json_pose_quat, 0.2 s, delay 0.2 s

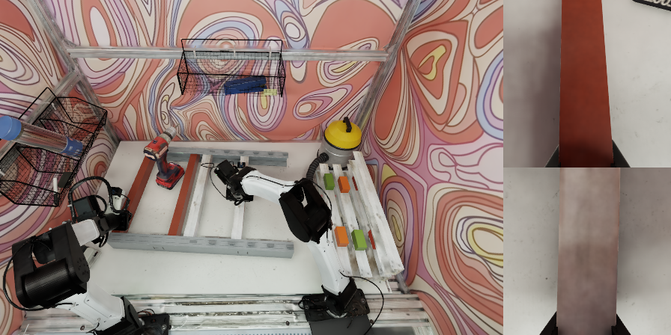R 420 -47 41, 42 -6 -91, -16 -99 0, 34. L 379 394 35, 64 -11 -76, -17 -99 0, 30. Camera -118 -16 872, 63 -8 -77, -12 -99 1
{"right": {"position": [0.420, -0.047, 0.041], "rotation": [0.015, 0.973, -0.077, 0.216], "gripper": 0.034}, "left": {"position": [0.379, 0.394, 0.035], "rotation": [0.030, 0.934, -0.078, 0.346], "gripper": 0.030}}

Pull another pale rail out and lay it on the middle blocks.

{"right": {"position": [0.419, -0.046, 0.047], "rotation": [0.027, 0.970, -0.070, 0.229], "gripper": 0.000}, "left": {"position": [0.362, 0.398, 0.023], "rotation": [0.019, 0.946, -0.063, 0.318], "gripper": 0.000}}
